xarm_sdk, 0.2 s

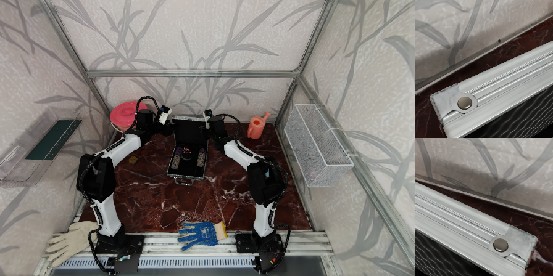R 517 -74 208, 83 33 -45, 37 -93 0, 57. L 539 114 212, 71 -55 -44, -61 -79 1, 57. Camera -123 -73 886, 64 -1 -77, -1 -100 0
right.set_servo_cartesian([517.3, -74.2, 208.4, 179.8, -63.2, 21.9])
right.set_gripper_position(511)
left.set_servo_cartesian([539.3, 114.2, 212.4, 179.1, -63.9, -36.6])
left.set_gripper_position(520)

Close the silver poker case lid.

right.set_servo_cartesian([517.0, -57.1, 210.2, 180.6, -63.8, 22.4])
right.set_gripper_position(509)
left.set_servo_cartesian([534.8, 96.7, 213.4, 178.8, -64.3, -37.9])
left.set_gripper_position(522)
